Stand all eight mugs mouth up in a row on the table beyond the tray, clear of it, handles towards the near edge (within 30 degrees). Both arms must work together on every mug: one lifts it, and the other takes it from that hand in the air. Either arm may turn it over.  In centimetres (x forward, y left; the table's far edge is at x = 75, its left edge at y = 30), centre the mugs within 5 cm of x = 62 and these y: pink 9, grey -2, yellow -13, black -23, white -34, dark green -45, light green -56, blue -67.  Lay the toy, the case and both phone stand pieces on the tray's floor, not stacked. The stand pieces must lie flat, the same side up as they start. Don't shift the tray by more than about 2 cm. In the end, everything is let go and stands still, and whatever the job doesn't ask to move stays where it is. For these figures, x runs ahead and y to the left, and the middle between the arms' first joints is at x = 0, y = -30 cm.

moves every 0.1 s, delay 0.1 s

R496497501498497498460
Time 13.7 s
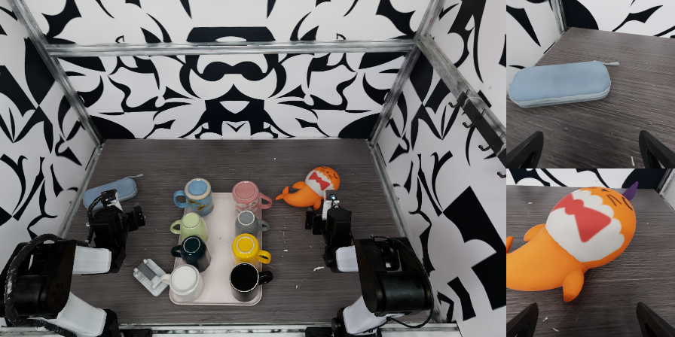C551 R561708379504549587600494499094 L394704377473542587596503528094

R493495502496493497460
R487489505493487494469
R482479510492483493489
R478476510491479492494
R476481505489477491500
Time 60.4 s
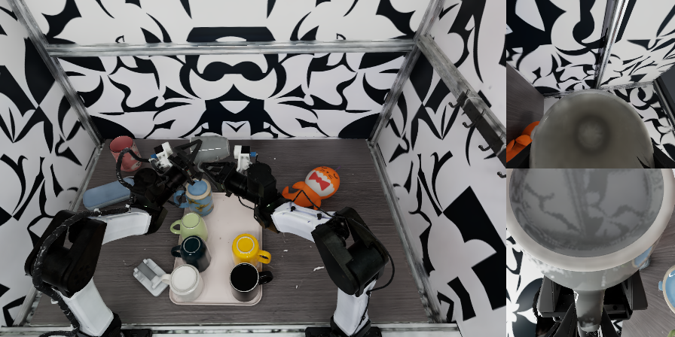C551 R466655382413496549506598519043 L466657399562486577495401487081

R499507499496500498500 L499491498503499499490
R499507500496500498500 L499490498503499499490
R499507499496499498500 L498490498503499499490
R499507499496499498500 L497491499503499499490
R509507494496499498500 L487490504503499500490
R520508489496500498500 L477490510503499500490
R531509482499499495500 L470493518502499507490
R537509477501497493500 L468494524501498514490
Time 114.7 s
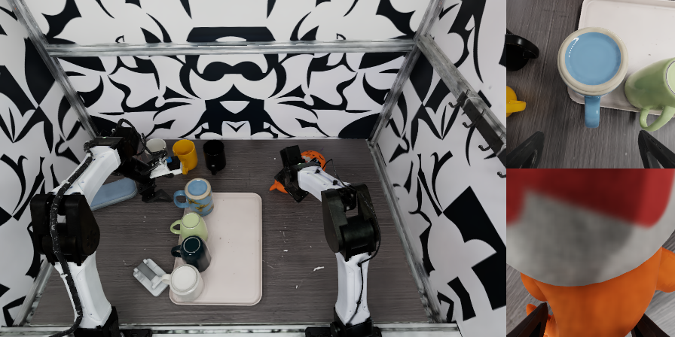C551 R536714405502589546569532435076 L437690385556583507513500401093

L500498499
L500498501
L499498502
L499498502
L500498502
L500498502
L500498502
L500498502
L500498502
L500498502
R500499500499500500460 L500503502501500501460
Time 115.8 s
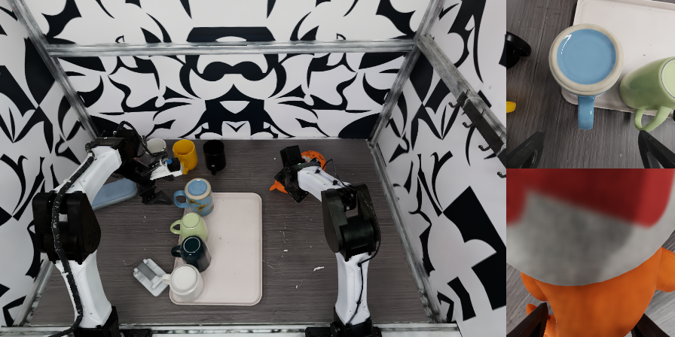C551 R536714405502589546569532435076 L437690384557582505513498401093

R500500500499500500460 L501508502501500501460
R499499500500500500460 L502516503501500501469
R499499501500500500460 L503525502501501501490
R499491501500500500460 L504531501499501501495
R499483501500500500460 L504533502
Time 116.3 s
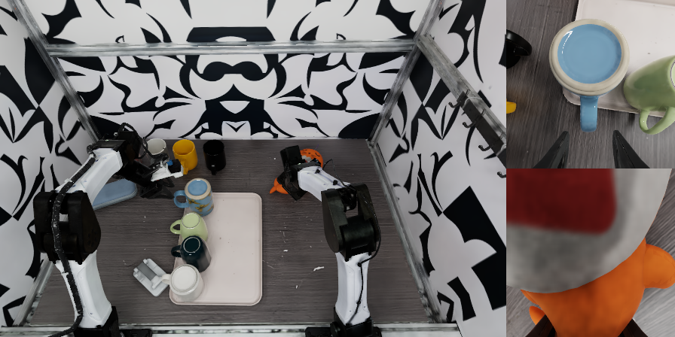C551 R536714405503589545569531435052 L437694385557582507513499401045

R499474501 L504532503
R499468503 L505529502
R498464505503500501490 L505525501
R498463506505500501490 L505521501
R498466506505500501490 L505518499
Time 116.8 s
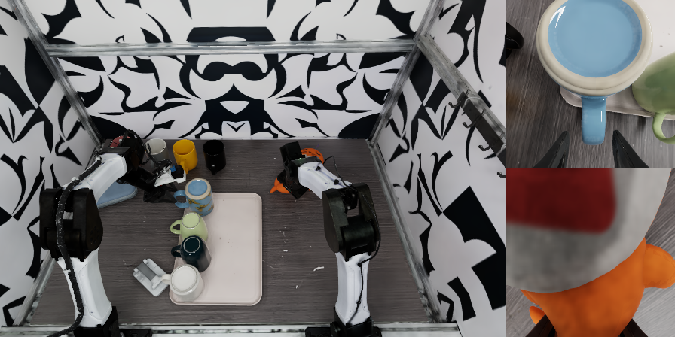C551 R536711404504591541570527433052 L438701386557582507512501401045

R498465506506500502490 L504517498
R498463508507500502490 L504517497
R497462508507500502490 L504518497
R497461509507500502490 L505519497
R497461509507500502490 L505519496497501501500
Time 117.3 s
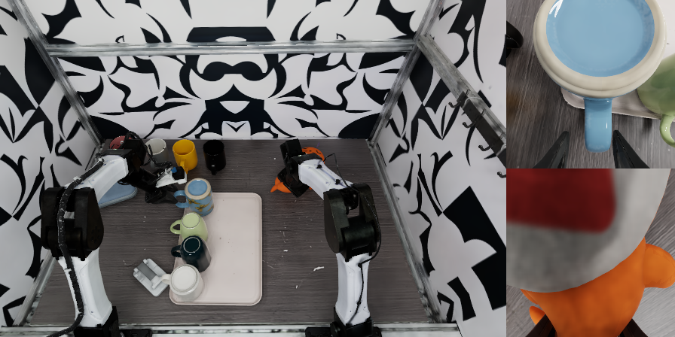C551 R536708403504592539570525433052 L438703387557582508512502401045

R498464508507500502490 L504517496
R498467507507500502490 L504514496
R498470507507500502490 L503513496
R498470507508500502490 L503512496
R497470508508500502490 L503512496
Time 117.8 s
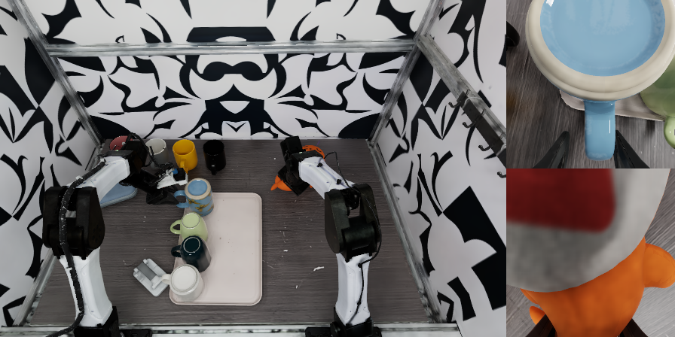C551 R536706403504592539570525433052 L438704387557582508512501401045

R497473508508500502490 L503511495
R498481507505500502490 L501507497
R499494504 L500503499
R499503501
R500507499
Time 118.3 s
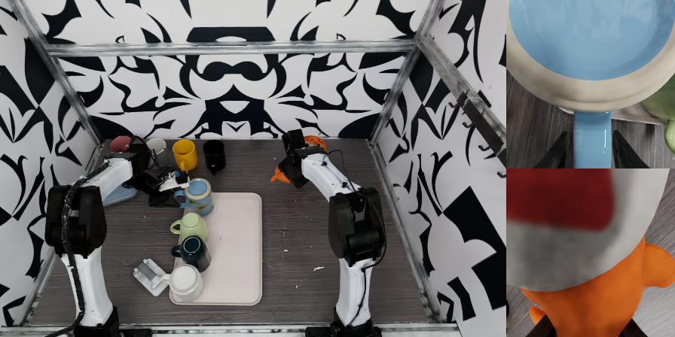C551 R536697406502589546569532435052 L439707386557582505511499401045

R500507499
R500507499
R500506499
R500506499
R501506499
R501506499
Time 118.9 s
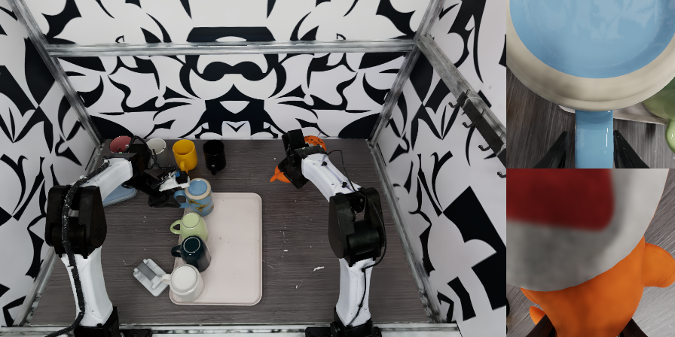C551 R536697406502589546569532435052 L439707386556583505511499401045

R501506500
R492506490499497499490
R484505481499494499490
R475504470499490498490
R468493466501487499490
R463480467505485500490
R474475482507488501490
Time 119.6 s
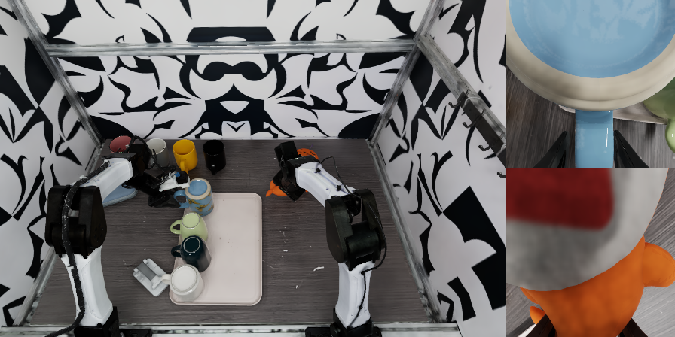C551 R529703394500592539576526440051 L439707386556583505511499401045

R476478482506489501490
R475485478505488500490
R471489468503486499490
R475488474503488500490
R475486476504488501490
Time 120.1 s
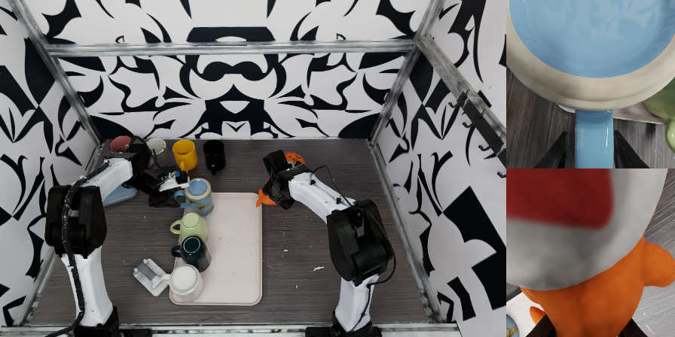C551 R519701384494591540584527452051 L439707386556583505511499401045

R476486475505488501490
R472488468504486500490
R476488476504488500490
R475488476504488501490
R477490474504488502490
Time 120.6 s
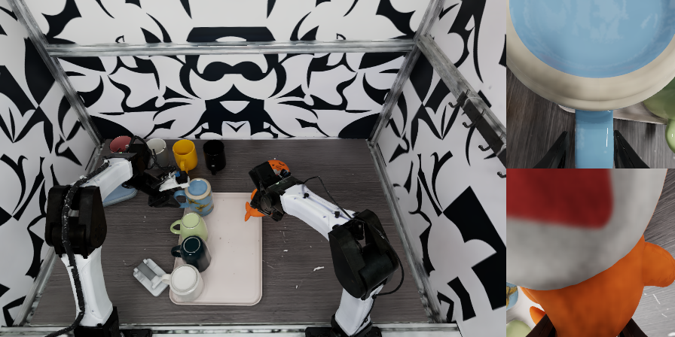C551 R510700374488591540589527464051 L439707386556583505511499401045

R474491467503486502490
R477490475503488502490
R475490476503488502490
R475494474503487502490
R472496467503486502490
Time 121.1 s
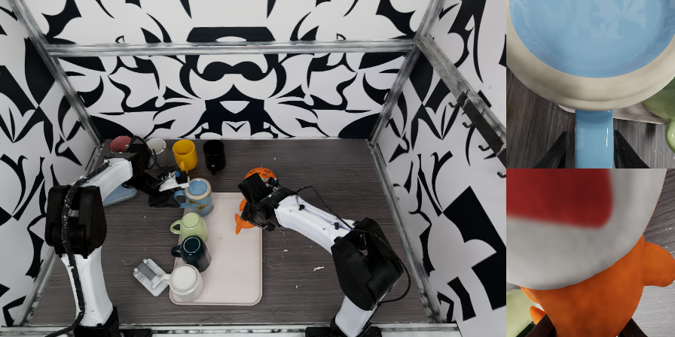C551 R502700364483591538593528476051 L439707386556583505511499401045

R467498463503483503490
R466498466503483504490
R471498473503485504490
R479505483504489504490
R486510491504492503490
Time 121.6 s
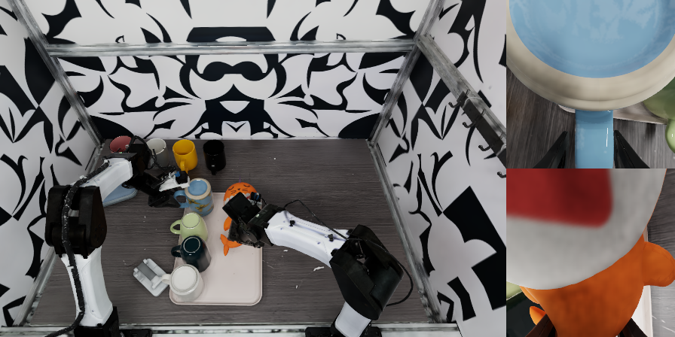C551 R491703351475591534595529493051 L439707386556583505511499401045

R491512495503495503490
R491510498503496503490
R491510499503496502490
R493512499502496501490
R494513498502497500490
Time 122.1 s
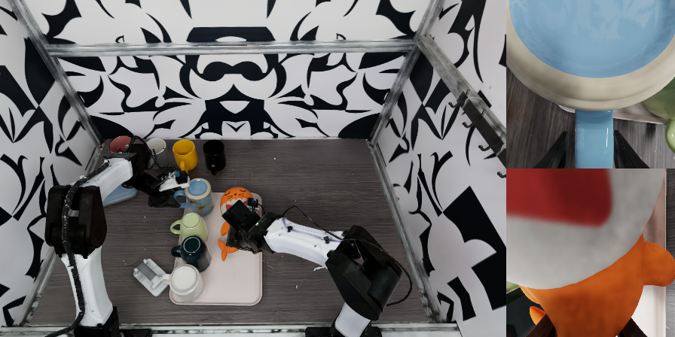C551 R490708351472590535595531495051 L439707386556583505511499401045

R495513497501497500490
R495512497501497500490
R495511498501497500490
R496509498501497500490
R496506497501497500490
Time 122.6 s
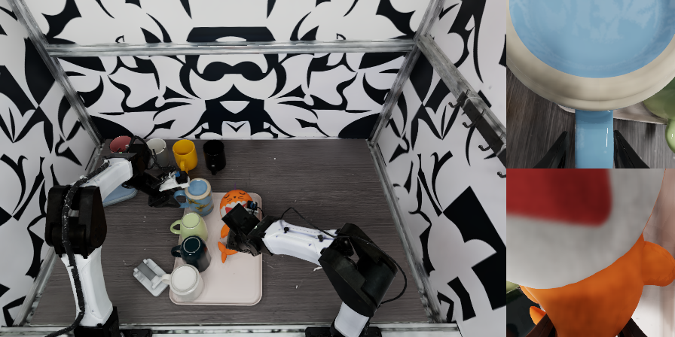C551 R490711351472590535595531495051 L439707386556583505511499401045

R496504497501497500490
R496503497501497500490
R497504497501497500490
R497504497
R498503497
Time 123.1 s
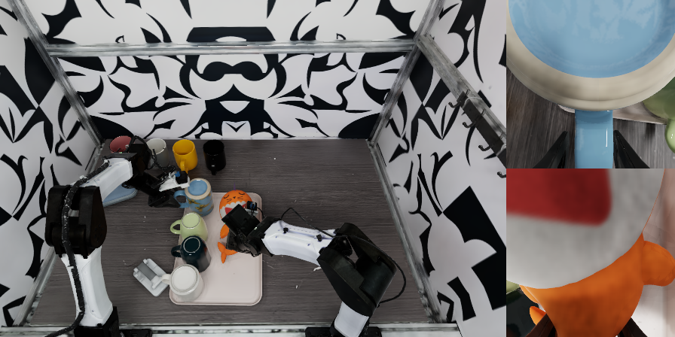C551 R490712350472589535595531497051 L439707386556583505511499401045

R498502498
hold
hold
hold
hold
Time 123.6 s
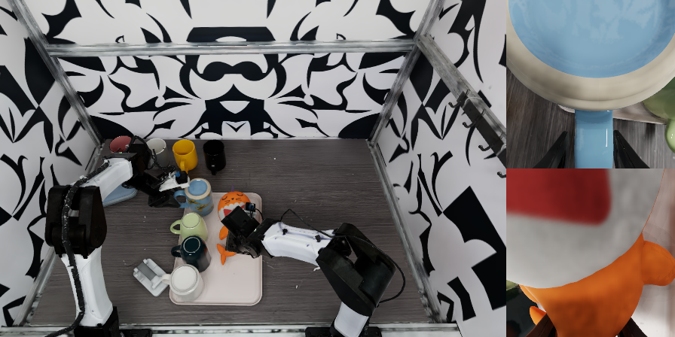C551 R489712350471589535595531498051 L439707386556583505511499401045

R500500499500500500540 L500499500500500500460
R500500499500500500540 L500499500500500500460
R500500500500500500536 L500499500501500500477
R502501499499501499506 L500499501501500500483
R503501498 L500499500501500500483
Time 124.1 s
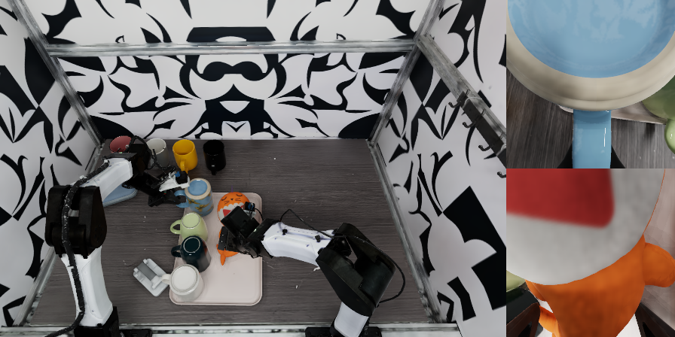C551 R488712350470589536595532499093 L439707386556583505511499401018

R503502498 L500499500501500500483
R503501498
R503502498
R506493495
R508484492
R512471489499502500500 L500489501
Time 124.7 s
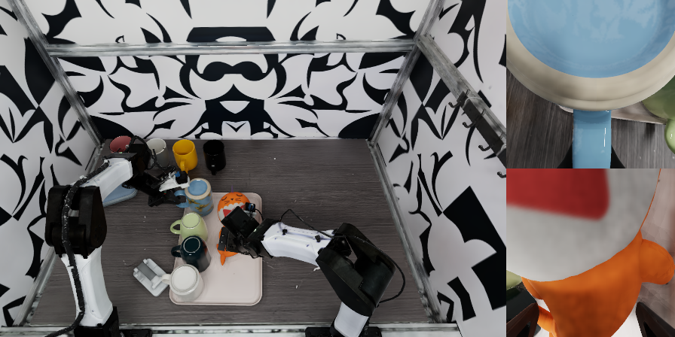C551 R490713349472590534595530498093 L439707386556583505511499401018

R514458488500503502500 L500479502
R520452491499509505500 L500466502
R526453494498514506500 L500454502
R530456498495517507500 L503443503502500497490
R533457501493519507500 L505435502502500496490
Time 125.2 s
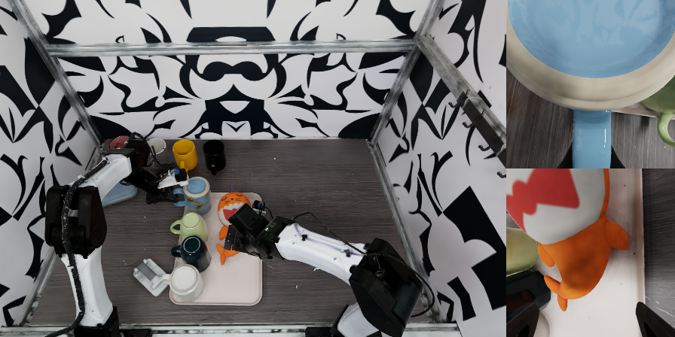C551 R497698345472589535594534490093 L438702386552585504512497401018

R534456505491519508500 L507423500502500495490
R533454506490517508500 L508413497502499494490
R532453509490515510500 L515418494500496490490
R531453511490513512500 L522430490496492486490
R527457512494510515500 L531448486491488481490
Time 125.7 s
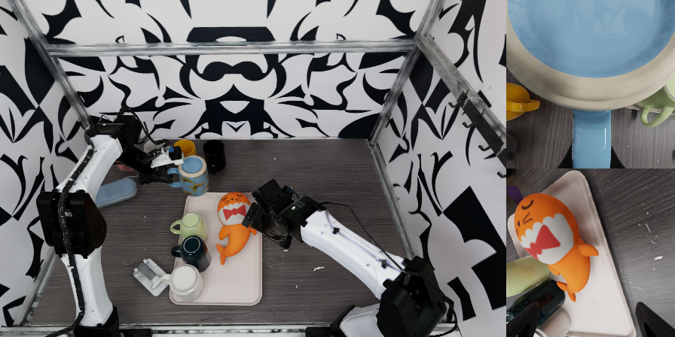C551 R510682351471590533584540465093 L438680389552585508515500401018

R522460513497508518500 L540454487491485476490
R515465511502505519500 L546454491492484473490
R508466513506503520500 L548452494494483472490
R503468514510501520500 L549450500496483471490
R500471517513501520500 L548450502497483470490
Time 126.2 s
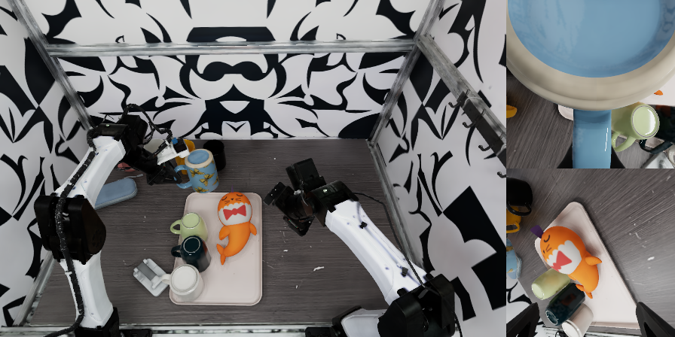C551 R519672357459583537570555453093 L449676385564577507536479409018

R500476517515501520500 L548451504497484470490
R499477519516501519500 L548449506497485469490
R498475520518502520500 L548447507498486469490
R496472521520502520500 L548446507498487469490
R496472521521502520500 L547444507499488469490
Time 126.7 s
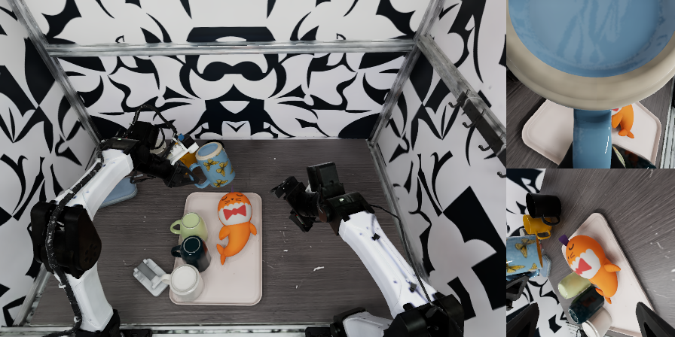C551 R522671362447569549555572458093 L463674383575564513551455427018

R496470522521502520500 L546442508500489468490
R497470523522502520500 L545440507501489468490
R497468522523502519500 L544439507502490469490
R497467522524502519500 L543437507503490469490
R497466517520501515500 L533436509509494474490
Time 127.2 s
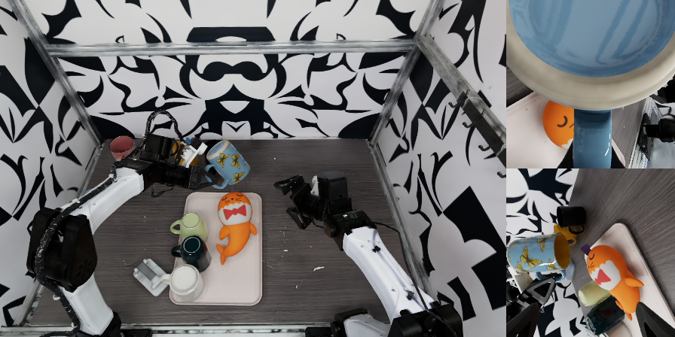C551 R522671367439550561539586467093 L477674382584550520553430451018

R498465518521501515500 L531435508510494474490
R498465518522501516500 L531434508510492474490
R499470519523502517500 L534436505509490473490
R498471520523502517500 L536437504509489472490
R498469522524502518500 L535436506509487472490
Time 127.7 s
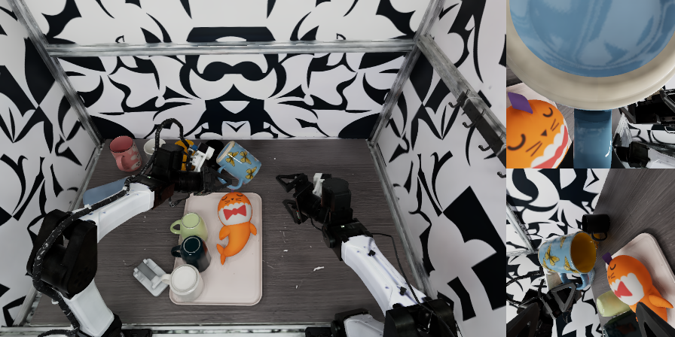C551 R521669373436531570523595480093 L488675379589538525544415471018

R499466522525502518500 L531434509510485471490
R500465515522501514500 L520431512515488475490
R500463512522501513500 L517431513515488475490
R501463508520501510500 L512432514517490478490
R501469509519501510500 L514436512517490478490
